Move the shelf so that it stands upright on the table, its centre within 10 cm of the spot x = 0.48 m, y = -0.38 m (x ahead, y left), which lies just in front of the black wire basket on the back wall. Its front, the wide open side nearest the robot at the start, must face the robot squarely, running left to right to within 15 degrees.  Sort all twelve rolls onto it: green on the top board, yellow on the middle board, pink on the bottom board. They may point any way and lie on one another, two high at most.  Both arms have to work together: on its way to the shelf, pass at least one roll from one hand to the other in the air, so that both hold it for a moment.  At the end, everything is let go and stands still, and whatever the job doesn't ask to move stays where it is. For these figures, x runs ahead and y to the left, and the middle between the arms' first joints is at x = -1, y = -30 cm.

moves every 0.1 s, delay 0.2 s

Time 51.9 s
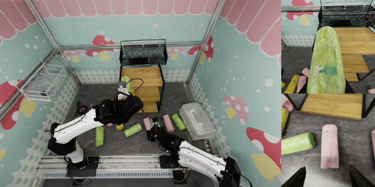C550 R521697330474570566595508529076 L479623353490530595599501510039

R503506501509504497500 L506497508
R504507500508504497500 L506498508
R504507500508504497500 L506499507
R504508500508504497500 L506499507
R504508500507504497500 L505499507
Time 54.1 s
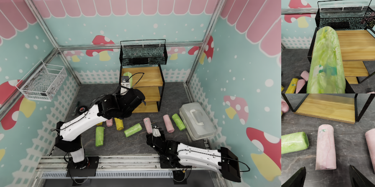C550 R521703329481561577597498526076 L481622359490531594599504510039

R482509511502495506500 L502499525503502496490
R480505512503495508500 L503499527503503495490
R483509511502496506500 L503503529502503496490
R486510509500495504500 L499504534502502496490
R485504509501495505500 L502505535503502496490
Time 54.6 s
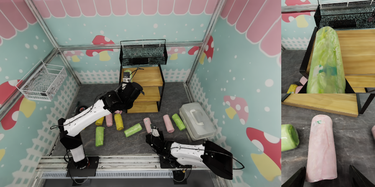C550 R522715333486563576597493524076 L479629374487533594599506512039

R485497507502496507500 L507509528502503497490
R488497503501496504500 L510510523501503498490
R491496502501496504500 L511508514501503498490
R493497501500496502500 L511505507501503498490
R494499500500497501460 L508502503501502498490
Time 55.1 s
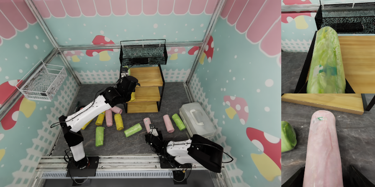C550 R520717335483561577597496525076 L477631384487532594599504512039

R495500500499497501460 L506502502
R496500500499497501460 L506503502
R497500499499498500460 L506503502
R498500499499498500461 L505503501
R498500499499499500461 L504504501
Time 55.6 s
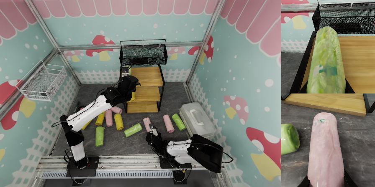C550 R519716336481561577596497527039 L478630385489531594599503511039

R499500499500500500461 L503503500
L502502500500501500521
L501501499500501500521
L500500499500501500519
L499498499
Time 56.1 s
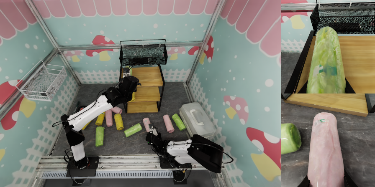C550 R518716335480561576596498528039 L479632386489531594599502510058

L499498498
L498498498
R502492499 L498495492
R503485498 L499493486
R504471495 L498488474
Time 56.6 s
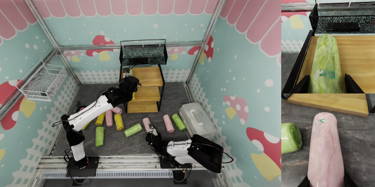C550 R518716335479562576596497528039 L480632386490531594599502510059

R504461494 L498482464
R506456492 L494476457
R510473493499503496490 L490475467502496498500
R515489497499504494490 L482483476501494498500
R516498502500505495490 L477493481499493499500
